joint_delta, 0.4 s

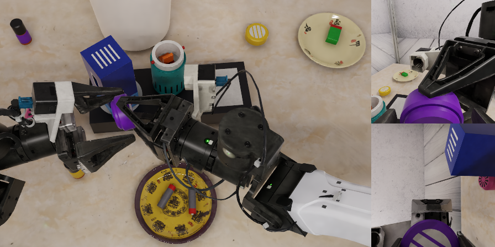R joints 52 86 37 44 -9 86, 253 65 234, 48 87 -8, 2 -10 -100, 51. L joints -17 81 18 72 57 -9, 250 82 230, 27 -96 9, -96 -27 1, 70. Camera 3 -2 745, 41 -2 -91, -1 -100 2

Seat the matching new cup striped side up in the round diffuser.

R500497496500500501458 L507503500506512496501
